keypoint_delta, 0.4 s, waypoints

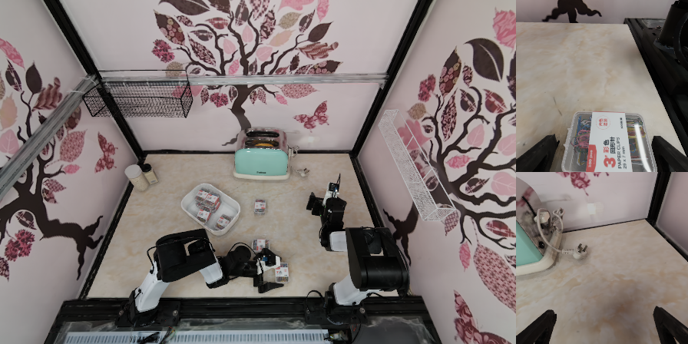R 263 788 522, 11 35 93, 98 8 -15, 93. L 68 882 259, 93 36 2, 3 0 -100, 87. Camera 899, -1 77 64, 100 1 0

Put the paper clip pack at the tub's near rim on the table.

L457403504496518504479533512
